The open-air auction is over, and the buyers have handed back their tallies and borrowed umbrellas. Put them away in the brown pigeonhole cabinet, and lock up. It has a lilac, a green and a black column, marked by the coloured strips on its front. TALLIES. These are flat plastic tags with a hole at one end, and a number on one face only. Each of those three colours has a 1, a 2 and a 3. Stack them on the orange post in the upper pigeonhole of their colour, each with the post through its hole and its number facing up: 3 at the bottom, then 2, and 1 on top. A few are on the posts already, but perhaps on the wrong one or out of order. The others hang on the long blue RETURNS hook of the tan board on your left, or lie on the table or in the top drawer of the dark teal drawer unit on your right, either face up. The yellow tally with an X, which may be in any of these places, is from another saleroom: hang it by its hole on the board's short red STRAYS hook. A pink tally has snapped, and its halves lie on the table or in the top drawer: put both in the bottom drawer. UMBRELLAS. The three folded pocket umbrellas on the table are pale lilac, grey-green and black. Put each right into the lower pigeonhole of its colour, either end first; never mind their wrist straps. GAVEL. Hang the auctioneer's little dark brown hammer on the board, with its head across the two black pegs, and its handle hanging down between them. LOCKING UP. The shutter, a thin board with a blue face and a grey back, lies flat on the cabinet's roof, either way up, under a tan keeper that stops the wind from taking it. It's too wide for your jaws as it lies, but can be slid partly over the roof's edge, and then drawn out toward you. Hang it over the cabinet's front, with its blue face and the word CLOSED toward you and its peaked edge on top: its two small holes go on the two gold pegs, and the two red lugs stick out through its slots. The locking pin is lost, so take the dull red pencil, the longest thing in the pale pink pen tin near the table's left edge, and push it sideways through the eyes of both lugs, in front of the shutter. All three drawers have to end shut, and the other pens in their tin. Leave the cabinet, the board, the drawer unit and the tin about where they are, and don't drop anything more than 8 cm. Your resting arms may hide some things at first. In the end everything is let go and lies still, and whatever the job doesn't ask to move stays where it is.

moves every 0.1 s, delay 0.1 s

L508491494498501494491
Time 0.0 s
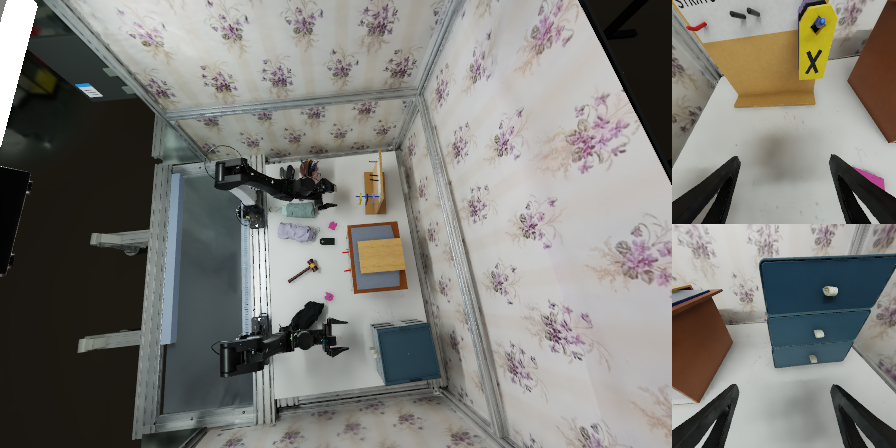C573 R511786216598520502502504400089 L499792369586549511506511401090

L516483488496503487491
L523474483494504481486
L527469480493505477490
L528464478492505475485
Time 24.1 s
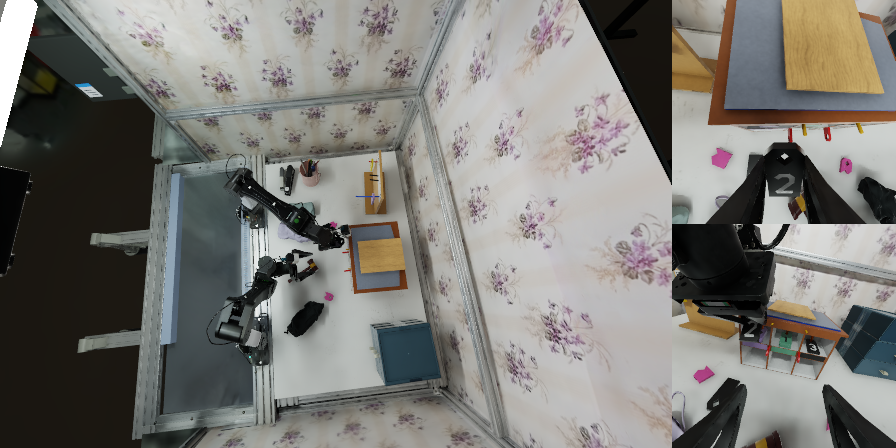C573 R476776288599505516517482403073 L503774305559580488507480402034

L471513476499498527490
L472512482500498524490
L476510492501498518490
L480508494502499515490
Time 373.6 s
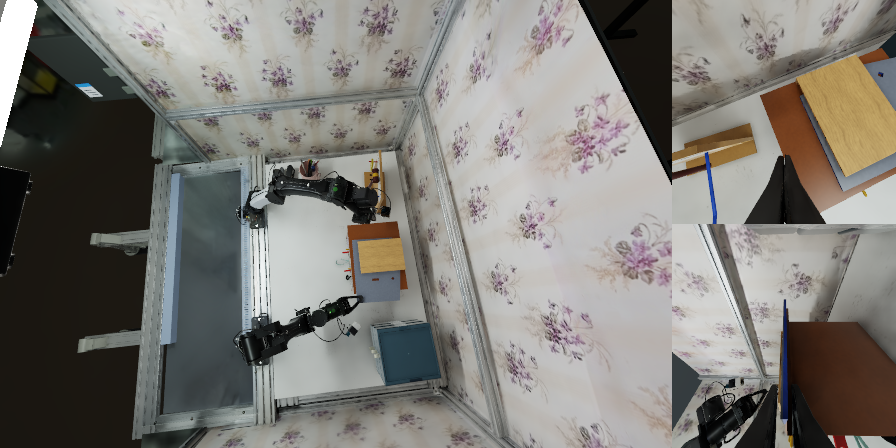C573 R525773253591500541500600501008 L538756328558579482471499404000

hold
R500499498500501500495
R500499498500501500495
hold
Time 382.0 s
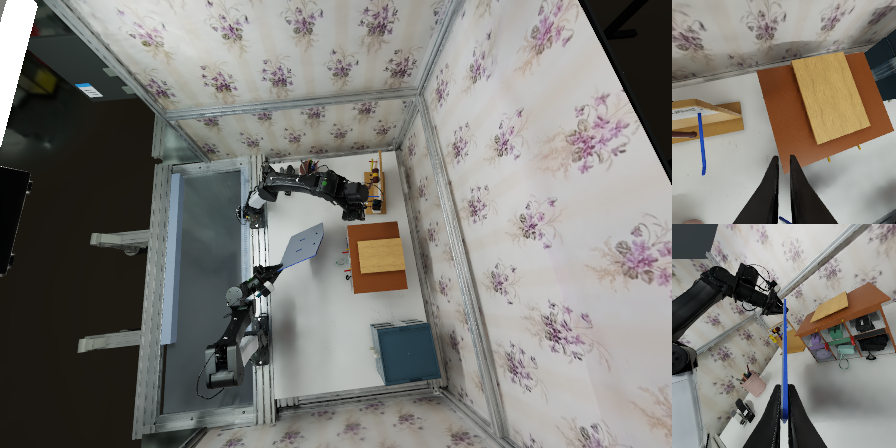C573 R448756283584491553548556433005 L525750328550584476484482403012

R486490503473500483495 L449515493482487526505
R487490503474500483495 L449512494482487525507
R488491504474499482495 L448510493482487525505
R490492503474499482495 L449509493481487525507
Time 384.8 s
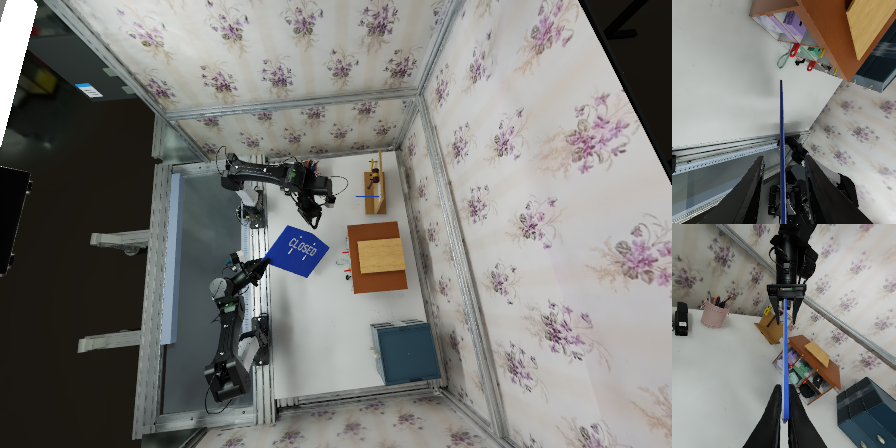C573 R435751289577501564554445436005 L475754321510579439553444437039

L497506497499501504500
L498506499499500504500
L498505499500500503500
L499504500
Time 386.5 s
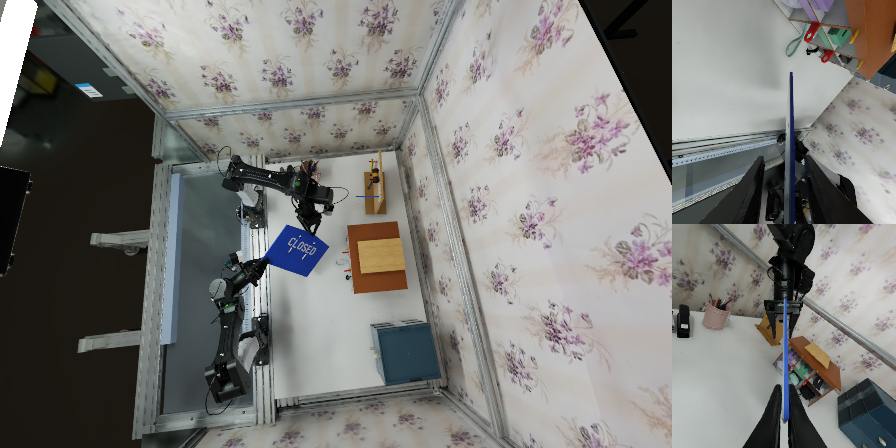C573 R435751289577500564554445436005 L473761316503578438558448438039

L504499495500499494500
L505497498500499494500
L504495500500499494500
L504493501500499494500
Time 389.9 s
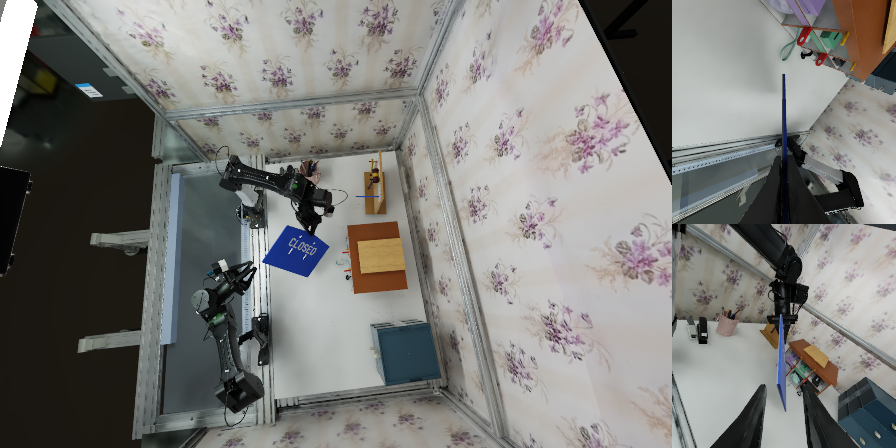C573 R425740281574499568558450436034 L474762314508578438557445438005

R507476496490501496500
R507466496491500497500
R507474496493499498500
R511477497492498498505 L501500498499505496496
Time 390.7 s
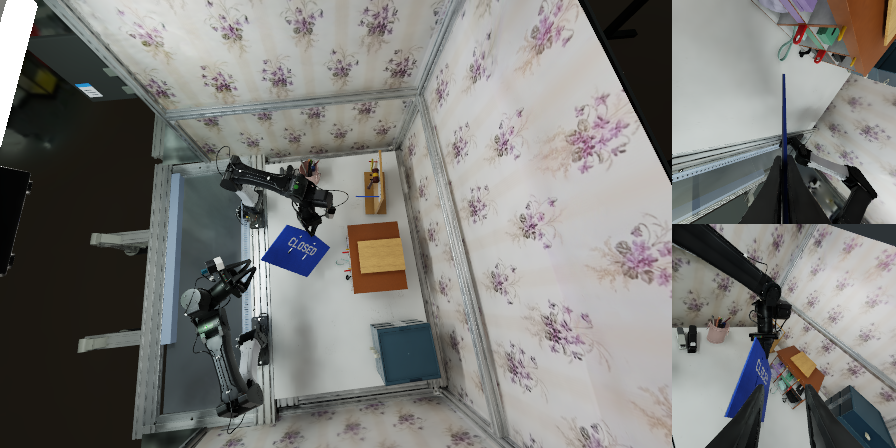C573 R433716279573503568559448438038 L475763314507578438548443434005

R532497503489492501500 L511498489498515485496
R529508505489489502506 L511496489498515485496
R528517506490487503506 L512495489498515484496
R530523505491487504500 L512494488498515484496
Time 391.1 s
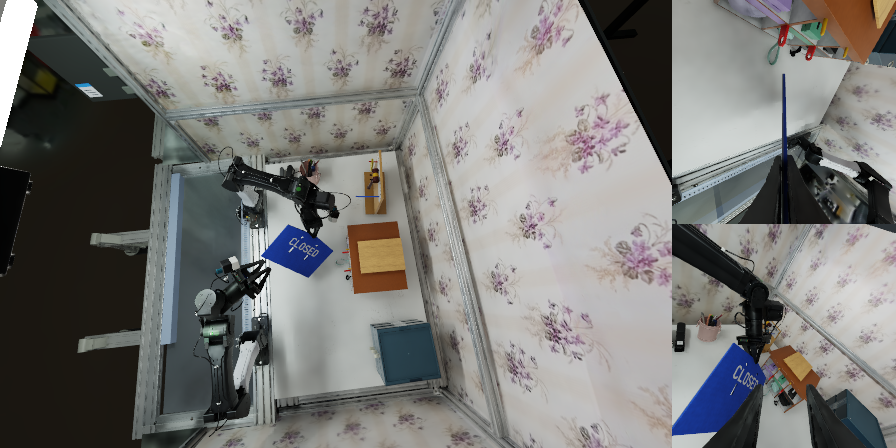C573 R445714278573508568561447441042 L477764312507578437534439428005

R528526502492486505500 L513493487497515483496
R525530502493485506500 L514492487497515483496
R525531500493484507500 L514491487497515483496
R522529495495484508506 L514491487497516483496
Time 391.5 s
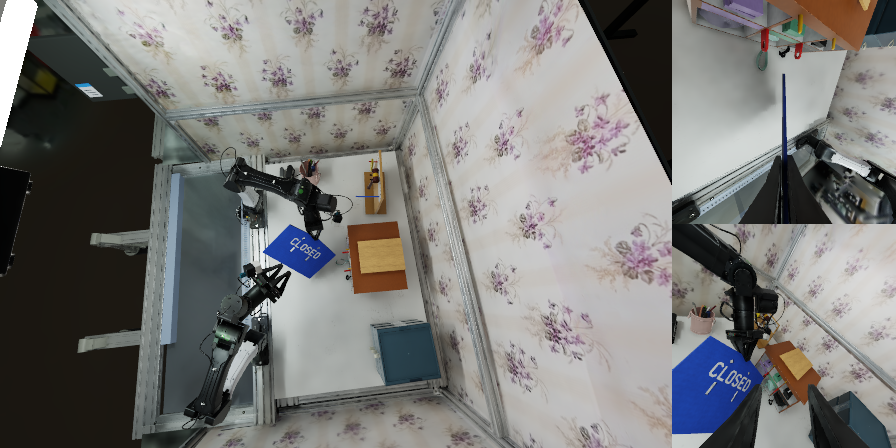C573 R462719274570515570566448445044 L479765310507576436514436425005

R520527491497483508506 L514491487497516482496
R517527489498482508500 L513491487497516482496
R514525485499482508500 L513491487497515482496
R510522483501482508500 L514491487497515482496
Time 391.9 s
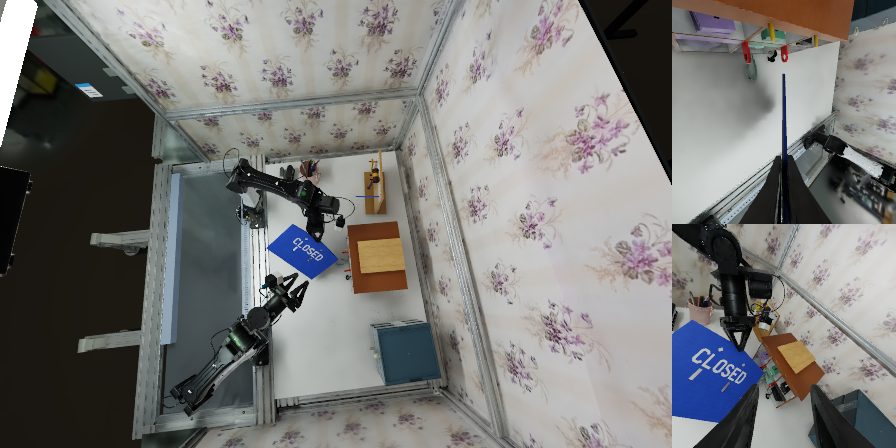C573 R474725266565520573572453449049 L482765307508575434496435425005

R509521482502482508500 L514491487497516482496
R501518493501484507500 L512490489497512486496
R500522494502485506506 L511490489497512486496
R501527491504486505506 L511490488497513485496
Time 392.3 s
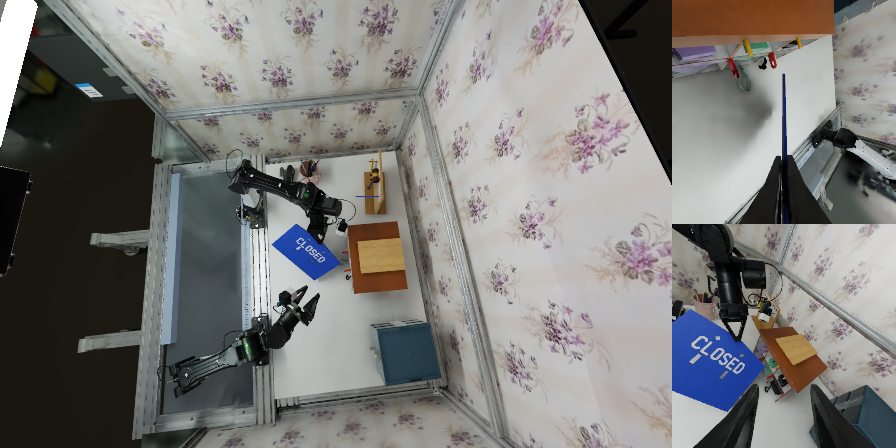C573 R479729259556522580579459455052 L484766306508574433480436426005

R509533481504489506500 L512490487497514484496
R510537482505490506500 L513491486497515483496
R506536488506489504500 L513491487497515483496
R505537489506489502500 L513491487497515483496
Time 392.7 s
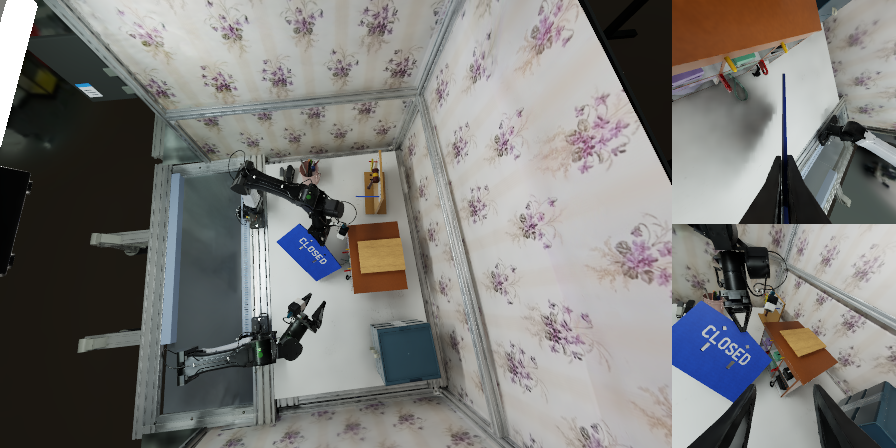C573 R484739252553522582583466456054 L486766304507573432466438429005

R502524494505491500500 L511490489497512486496
R502525497504492499500 L511490488497512486496
R502529499504493498500 L511490488497513485496
R505540497504494500500 L512491486496514484496
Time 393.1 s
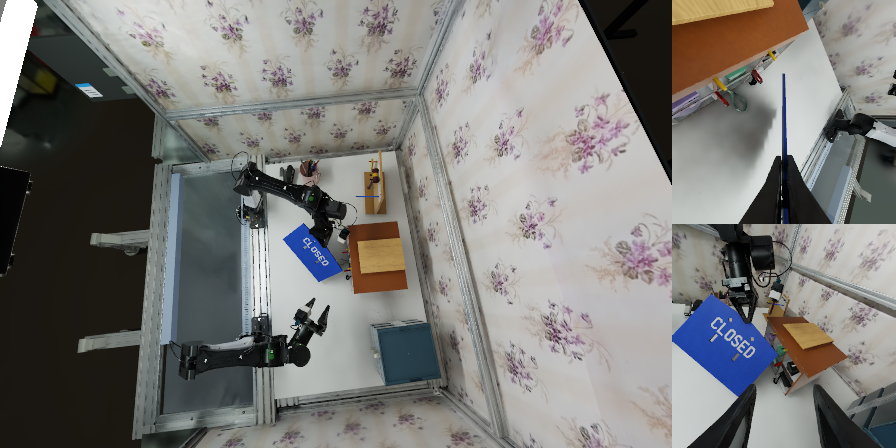C573 R486750249547519586586470459054 L488766302507572431450443435005

R504532496503496501500 L510491488496511487496
R504528497504496499500 L510491488496512487496
R504528497504496497500 L511490488497513486496
R506540496505496500500 L512490487497514484496
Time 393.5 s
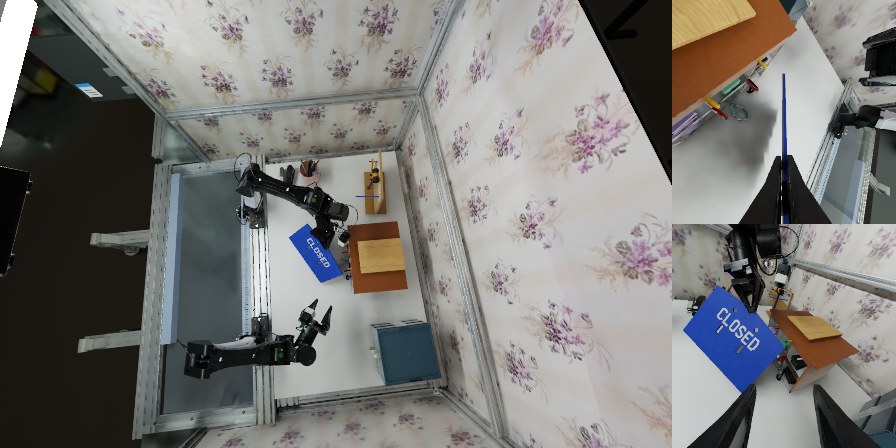C573 R489762248545517588588472461054 L490766300506571430438448441005

R504531497504497501500 L508491489497511487496
R504527497504497499505 L507492489497512488496
R504526497504497497505 L509491488496513487496
R505538495505497499500 L511492487496514485496
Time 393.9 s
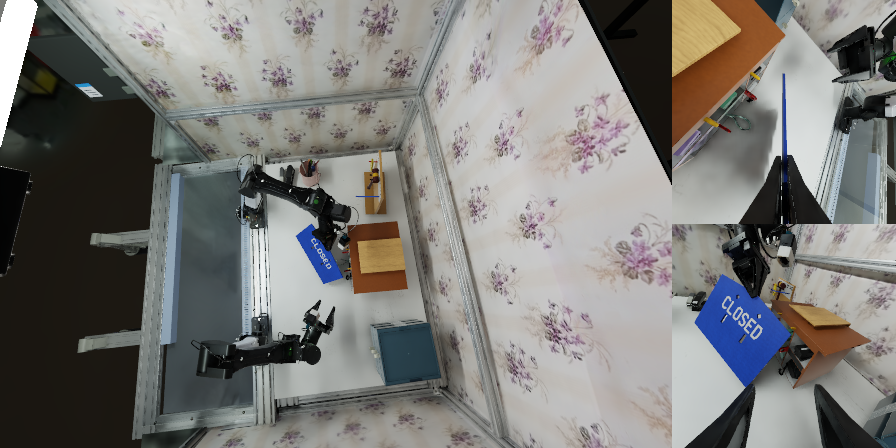C573 R491772247543515589589475461058 L492766299506571429429453447005

R502530496504497500500 L507493489497511488496
R499512498503498498500 L509492487497514486496
R497496500502498495500 L512490485497517482496
R496497500501498498500 L514491483496520480496
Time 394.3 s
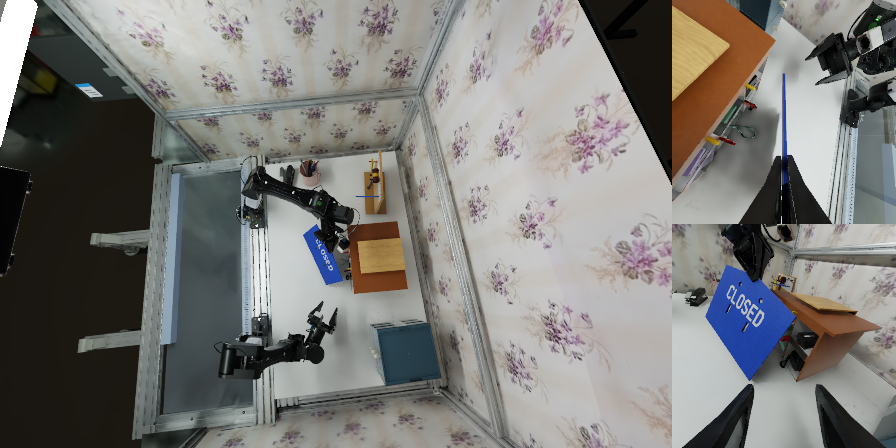C573 R493781246542513590589476461059 L494767297505570429419461456005

R495502499 L511494484497522479496
R495505499501499503500 L511495484497523479496
R495505499501499503500 L510494484497523479496
R495505499501499503500 L510496485497521481496
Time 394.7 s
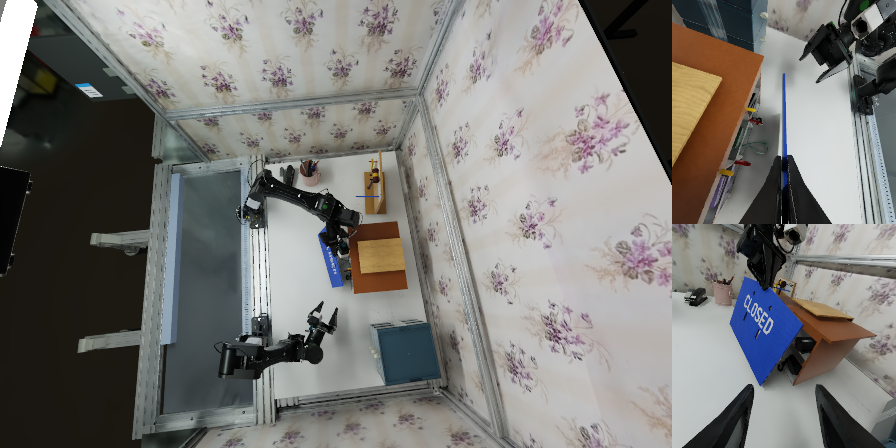C573 R493780246542511590589474462059 L499767293503569427406477474005

R497504500501499503500 L509498487497519483496
R498503500 L506498489497514488496
R499503500 L505499492497510492496
R499503500 L504499493497506495496
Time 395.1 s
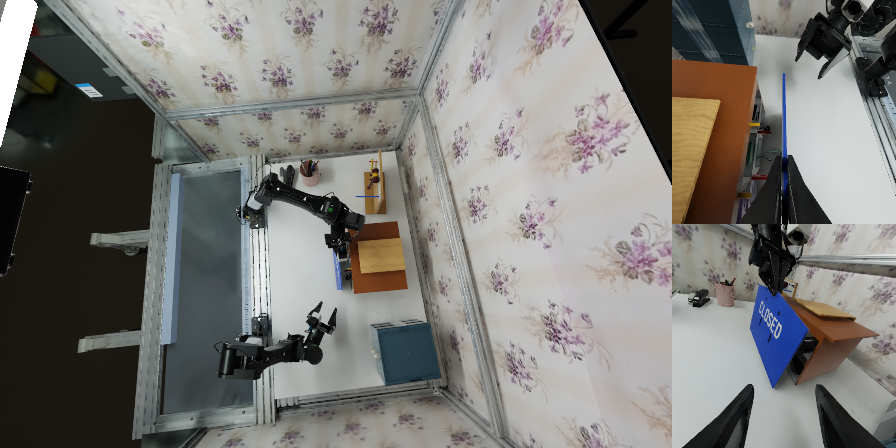C573 R492780246541511591589475463059 L502769291501568427401491490005

R500503500 L504499494497504496496
L505500494497503497496
L506501494497503497496
L507502494497503497496
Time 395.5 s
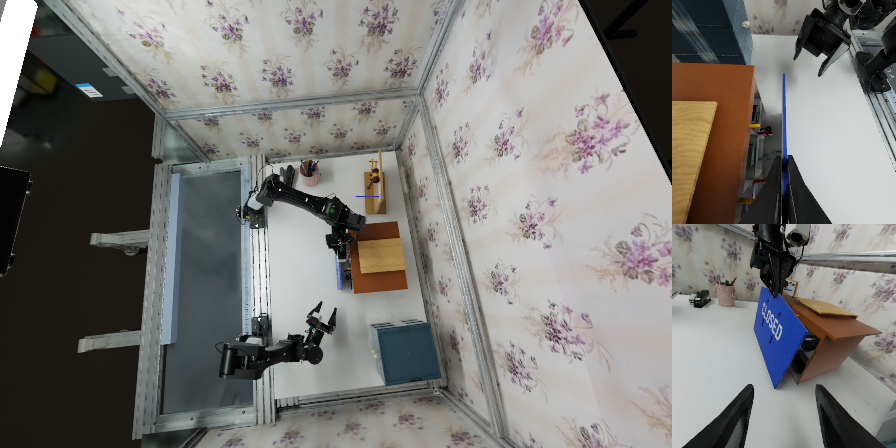C573 R492781246541511591590476463059 L502771291500569427401492492005

L507499495496502497496
L506498496497501498496
L505498496498501498496
L505498496498501498496
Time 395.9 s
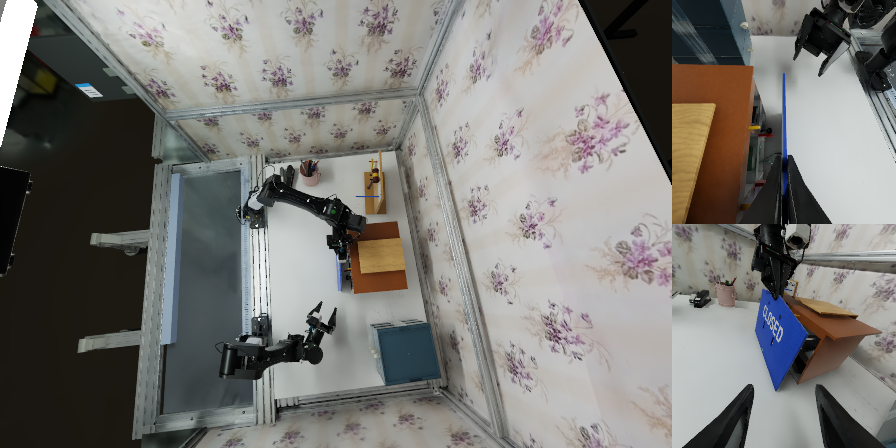C573 R492781246541511591590476463059 L503771290500568426400493494005

L505498496498501498496
L505498497
L504498497
L503497498
L502497499
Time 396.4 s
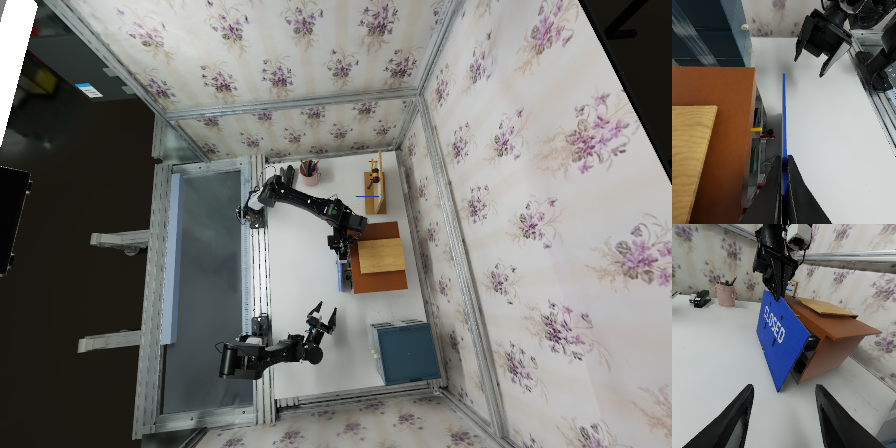C573 R492781246541511591590476463059 L504771290500567426400494494005

L501497499
L500497499
L500498499
L500498500
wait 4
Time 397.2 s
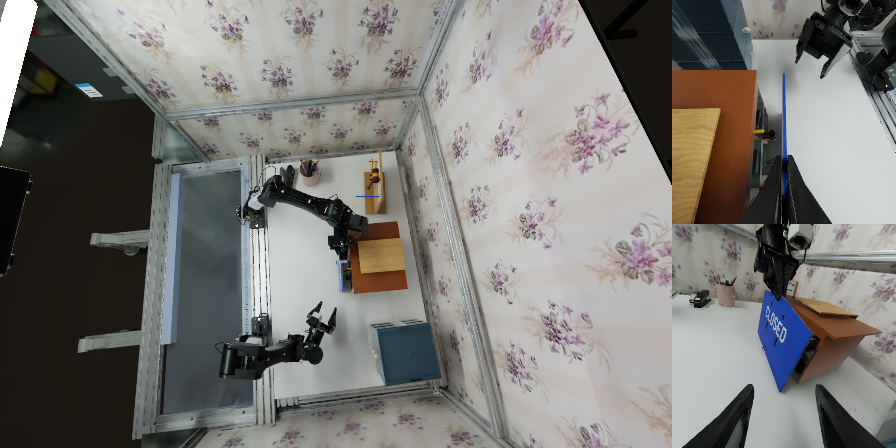C573 R492781246541511591590476463059 L504770289500566425400495495005

L501499501
L503498502500499500496
L504498502
L504500502500499500496
L502503503
L501504503
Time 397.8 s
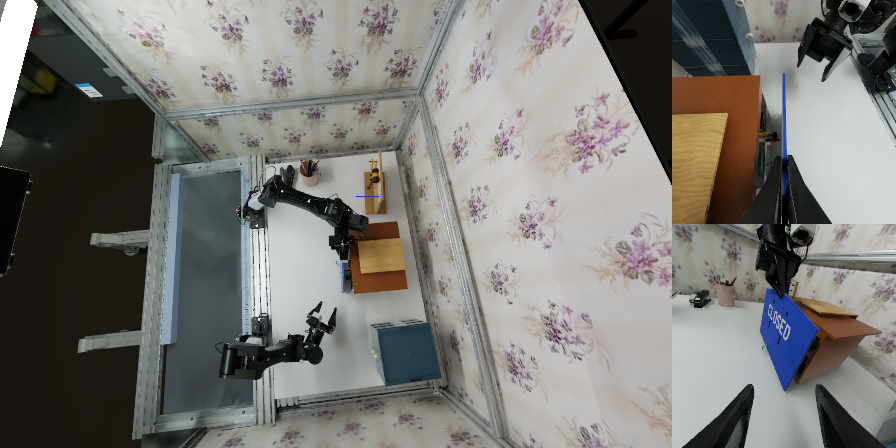C573 R492781246541511591590476463059 L505769289502566425400497495005

L500504503
L500504502
L500504502
L500504502
L500504502
L500504502
L499504501
L499504501
L499503501
L499503500
L499502500
L499502500
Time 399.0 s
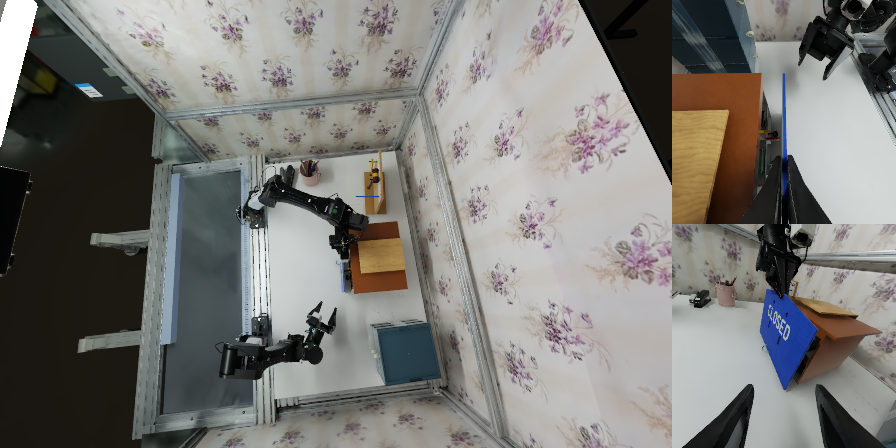C573 R492781246541511591590476463059 L506770290502566425400496494005

hold
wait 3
L501500501
L502500502
L502500502
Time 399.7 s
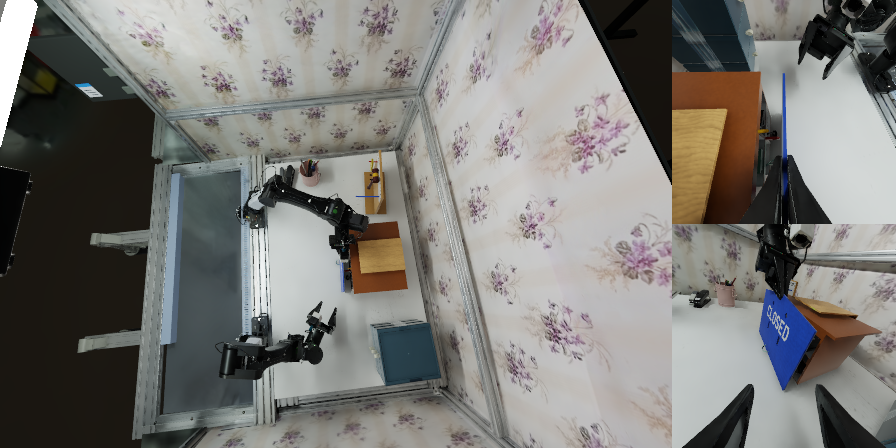C573 R492781246541511591590476462059 L506770290501566425400495494005

L501499502
L500497501
L500497501
L500497501
L500497501
L500497500
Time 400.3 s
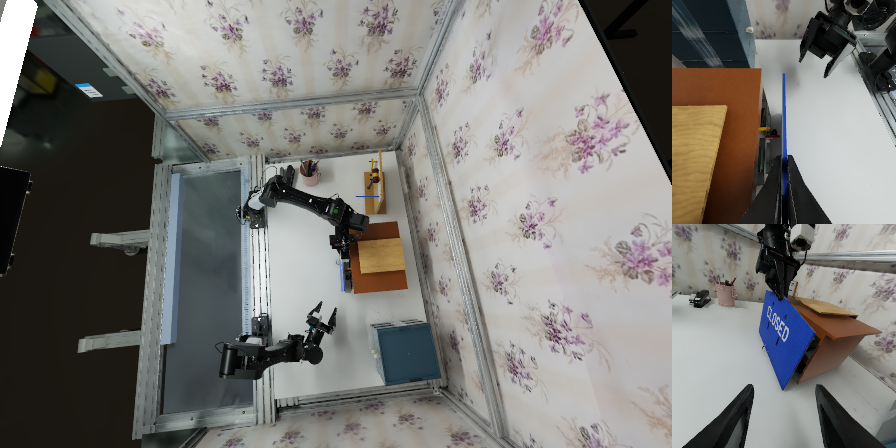C573 R492781246541511591590476462059 L506771290501566425400495494005

L500497500
L500496499
L500497499
L501497499
L501497499
L501497499
hold
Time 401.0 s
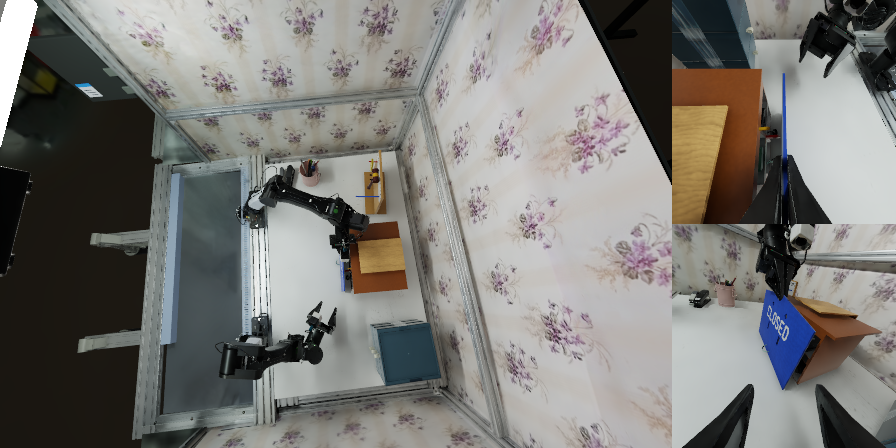C573 R492781246541511591590476462059 L506770291501566425400495494005

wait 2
L501499500499499500496
L503498500
L505498501499499499496
L507498501
L506499501
L505501501
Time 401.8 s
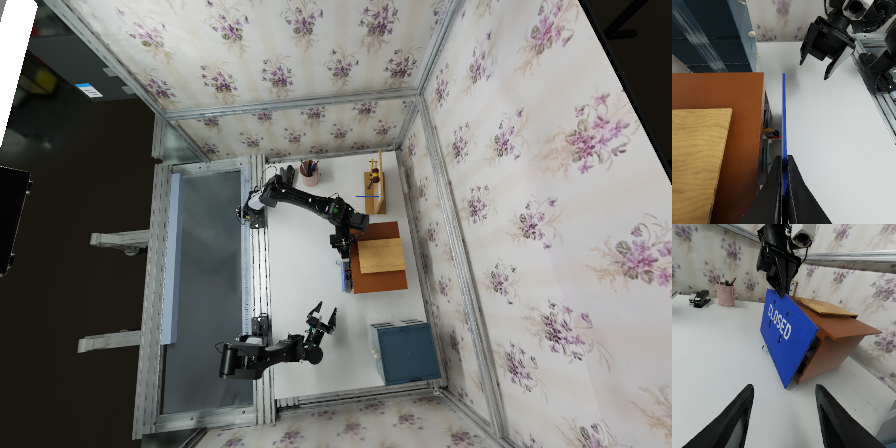C573 R492781246541511591590476462059 L507769290502566424400497494005

L504504501
L504504501
L504504501
L504504501
L503503501
L502503501
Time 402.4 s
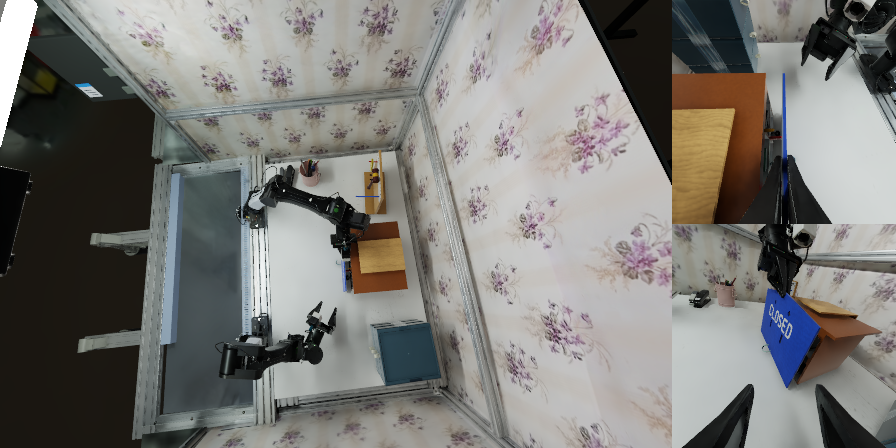C573 R492781246541511591590476462059 L507769291502565424400496493005

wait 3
L502502500
L503503500
L503502500
hold
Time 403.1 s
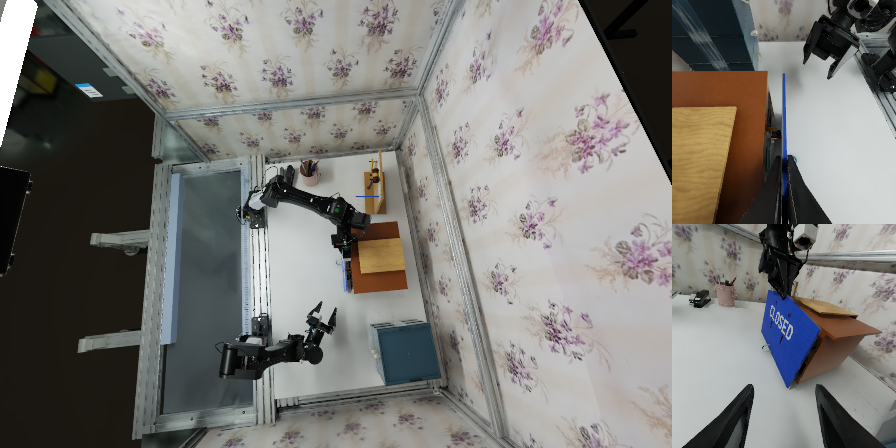C573 R492781246541511591590476462059 L508770291503565424400496493005

L500498500
L500497500
L500497501
L499497500
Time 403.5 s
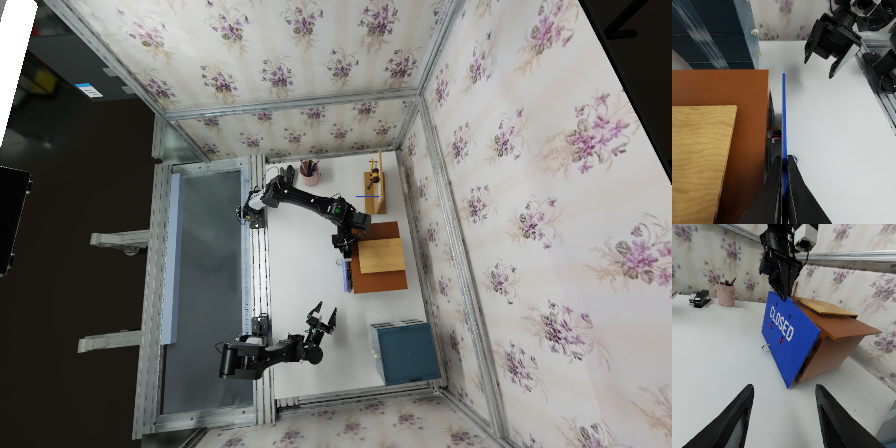C573 R492781246541511591590476462059 L509770291503565424400496493005

hold
hold
hold
hold
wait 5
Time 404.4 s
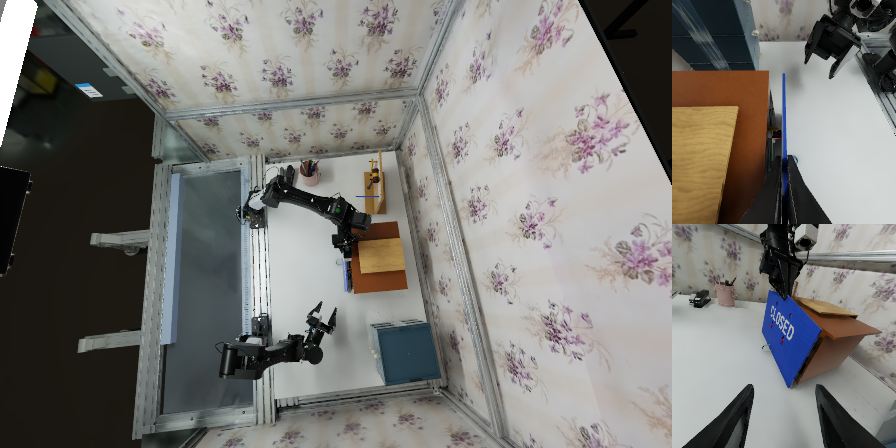C573 R492781246541511591590476462059 L509770291503565424400496493005

hold
L500499501500499500496
L500498502
L500498502
L500498502
L500498502
L500498502
L500498501
L500498501
L499498500
L499498500
L499498500
L500497500
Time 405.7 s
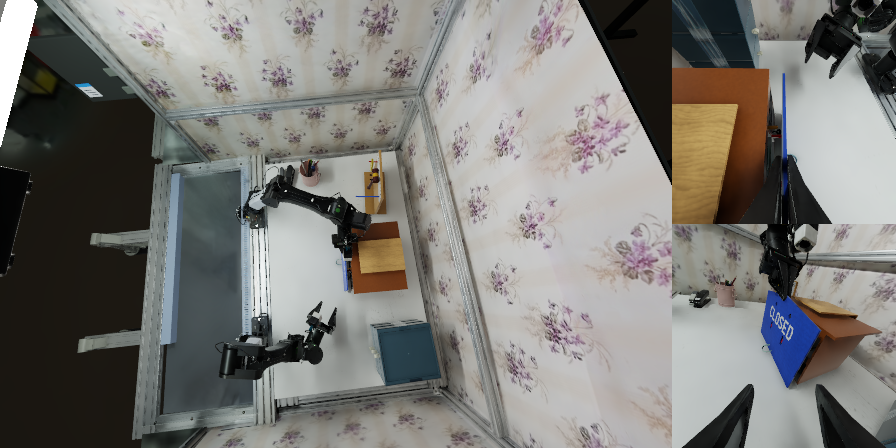C573 R492781246541511591590476462059 L508771291502566425400495492005

L500496500
L500497500
hold
hold
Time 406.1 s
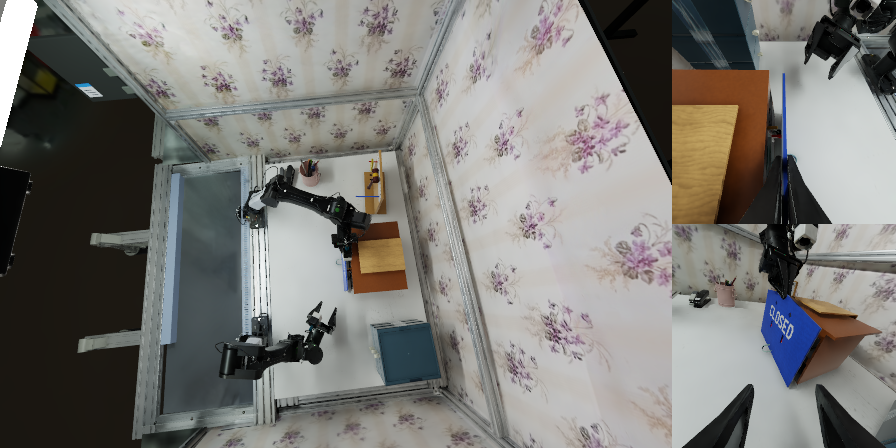C573 R492781246541511591590476462059 L508770291503565424400496492005

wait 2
L503501500
L504501500500500498496
L506500500
L508501500
L511501500
L514501501500499497496
L514502501500499497496
L517503501499499496496
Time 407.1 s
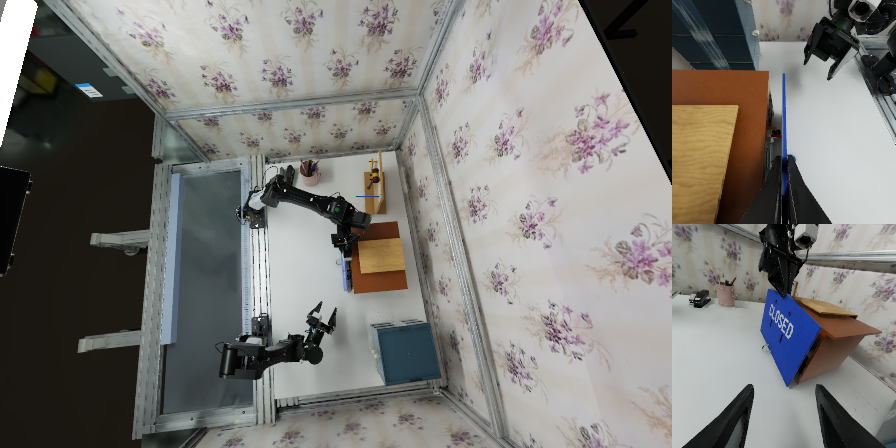C573 R492781246541511591590476462059 L508769291503565424400495492005

L520503501499499496496
L520503501499499496496
L519503501499499495496
L518503501500499494496
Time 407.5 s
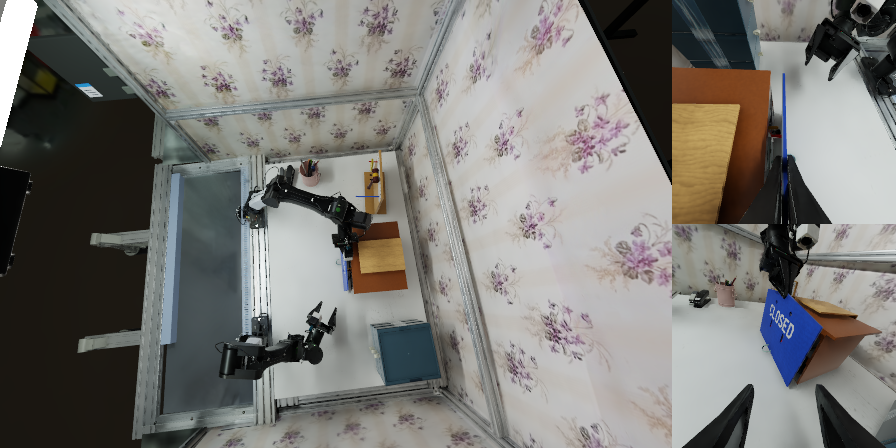C573 R492781246541511591590476462059 L509769291502565424401493491005

L518503501500500494496
L518503501500500494496
L518503501500500494496
L516503501499500493496
L513501501500500493496
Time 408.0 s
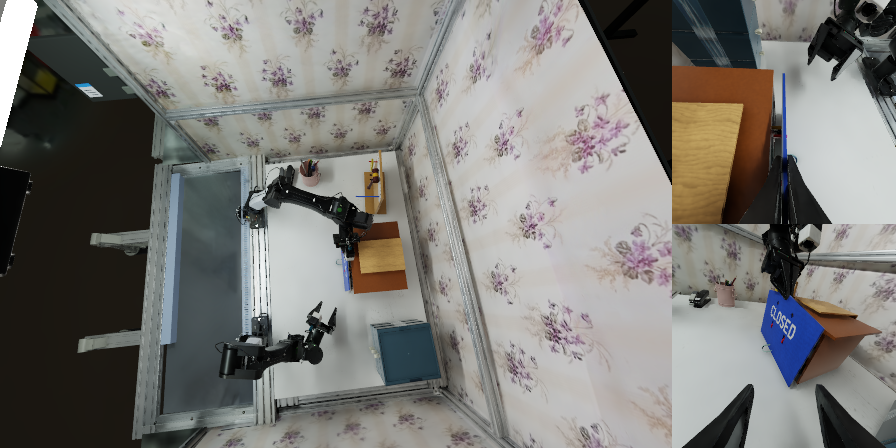C573 R492781246541511591590476462059 L511770292504565424401495491005

L503501499
L499501498
L499501499
L499501499
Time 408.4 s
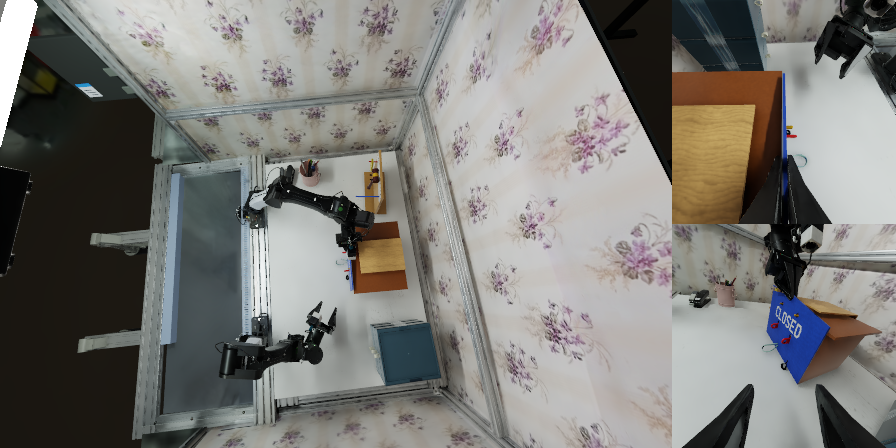C573 R492781246541511591590476462059 L513770292506565424400499491005

L499501499
L499501499
L499501499
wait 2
L500501500500499501524
L500501500500499501524
L499502500500500502518
L494503501501500504500
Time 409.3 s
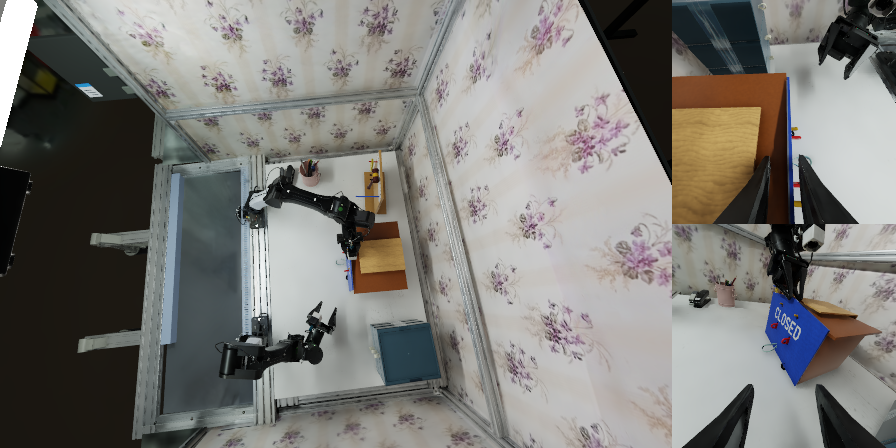C573 R492781246541511591590476462059 L515769291509564424400503491028

L493504502501500505500
L492506502501500505500
L492492507501500505500
L493478511501500504500
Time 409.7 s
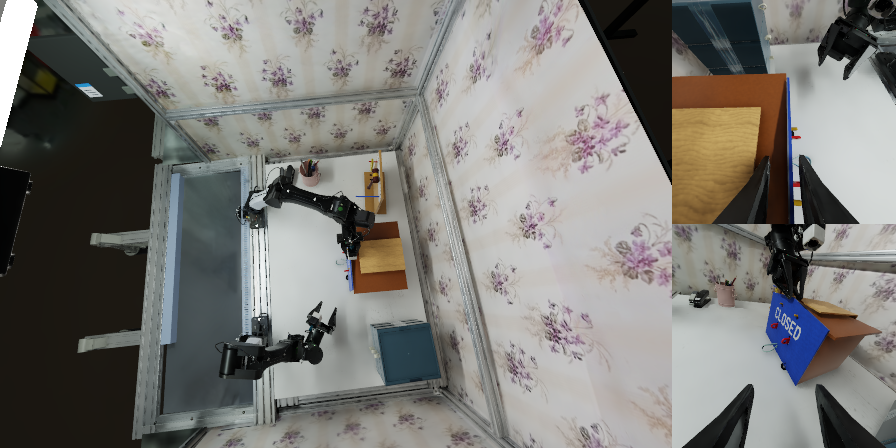C573 R492781246541511591590476462059 L514769292508565424400501490028

L489478523501494503500
L485488535501489503500
L480500539502487505500
L485492539502485500500
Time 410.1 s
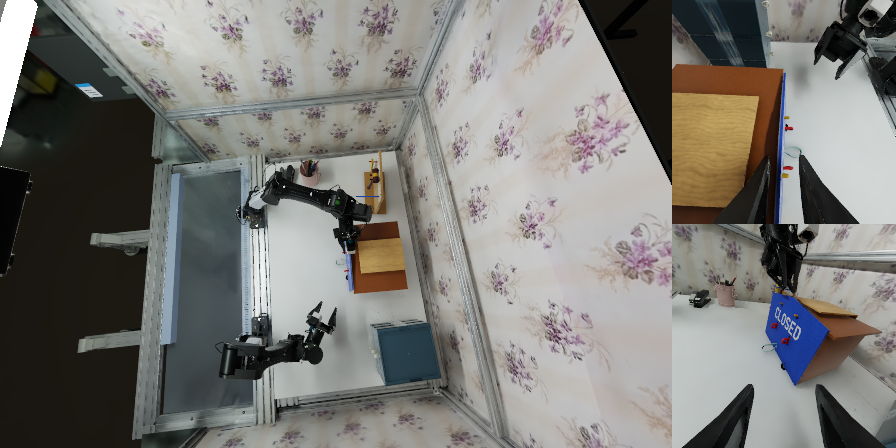C573 R492781246541511591590476462059 L509767301508567427402493482028

L489485537501483496500
L488487538501483496500
L489490540502482497500
L490492541502482497500
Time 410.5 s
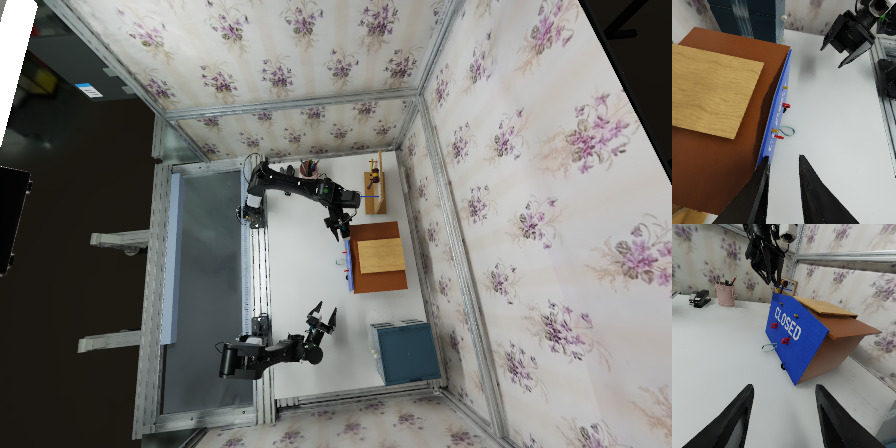C573 R492781246541511591590476462059 L505766311519569430406493468028

L489495540502482498500
L487495541502482498500
L487495541503482498500
L487495540503482499500
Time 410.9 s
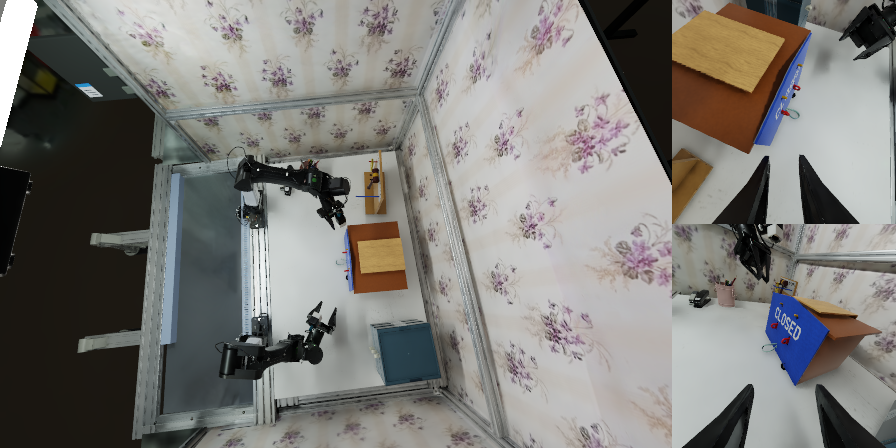C573 R492781246541511591590476462059 L500766325530571436414492450028

L487496541503482499500
L486497542503482499500
L485499541503482499500
L484498541503482500500
